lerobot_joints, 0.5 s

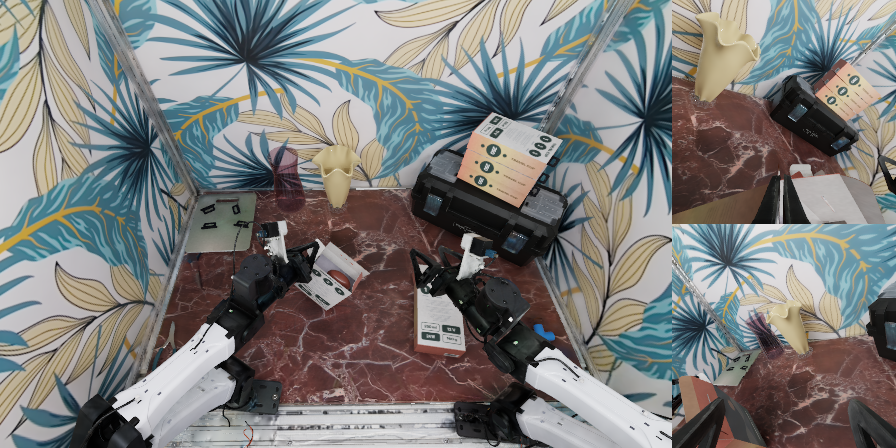R joints 39 48 26 22 7 25, 274 -109 271, 84 53 -6, 45 -77 -45, 89. L joints -26 43 24 12 6 -37, 284 152 243, 85 -51 -15, -32 -72 62, 2. Camera -135 55 883, 61 6 -79, 10 -100 0
{"right_j1.pos": 39.0, "right_j2.pos": 47.9, "right_j3.pos": 25.9, "right_j4.pos": 21.5, "right_j5.pos": 6.8, "right_j6.pos": 24.5, "right_grip.pos": 99, "left_j1.pos": -25.7, "left_j2.pos": 43.4, "left_j3.pos": 23.8, "left_j4.pos": 12.4, "left_j5.pos": 5.8, "left_j6.pos": -37.3, "left_grip.pos": 2}

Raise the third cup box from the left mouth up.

{"right_j1.pos": 45.0, "right_j2.pos": 50.6, "right_j3.pos": 30.7, "right_j4.pos": 4.9, "right_j5.pos": -11.0, "right_j6.pos": -3.4, "right_grip.pos": 100, "left_j1.pos": -13.9, "left_j2.pos": 42.5, "left_j3.pos": 18.4, "left_j4.pos": 21.2, "left_j5.pos": 18.3, "left_j6.pos": -26.4, "left_grip.pos": 0}
